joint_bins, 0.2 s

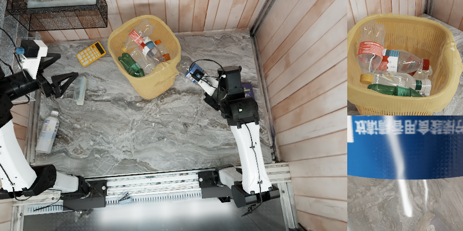R joints 7 76 91 -68 -1 -42, 320 -260 307, 59 11 -80, 64 -67 38, 29. L joints 1 98 140 -78 49 25, 350 187 488, 56 -73 -39, -78 -62 6, 80. Camera 21 -95 1075, 26 -2 -97, -8 -100 0

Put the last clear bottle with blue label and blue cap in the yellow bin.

139 139 152 131 133 112 14 128 128 128 128 128 128 215
